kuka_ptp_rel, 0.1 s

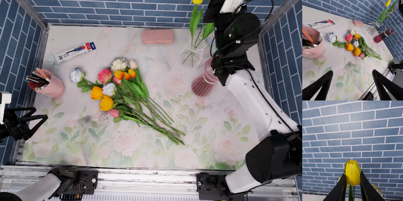R joints 12 112 90 33 7 1, 596 -204 372, 98 8 17, 8 -100 -4, 27. L joints 52 82 63 -81 56 67, 236 380 196, 59 -59 -54, -35 -80 49, 92. Camera 146 -9 747, 26 0 -96, 3 -100 1

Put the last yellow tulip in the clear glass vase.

R: PTP_REL {A1 -0.02, A2 0.38, A3 -2.80, A4 3.10, A5 0.00, A6 0.08}
R: GRIP(23.6)
